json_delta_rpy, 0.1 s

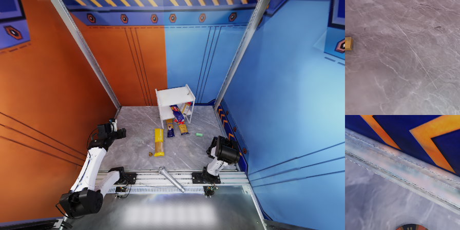R 247 -503 13, 41 -73 -55, -87 -49 0, 65. L 284 345 211, 72 10 -69, 14 -99 0, 87. Camera -127 -67 890, 65 0 -76, -1 -100 -1

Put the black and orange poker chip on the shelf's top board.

{"right": {"grip": 0.23}}
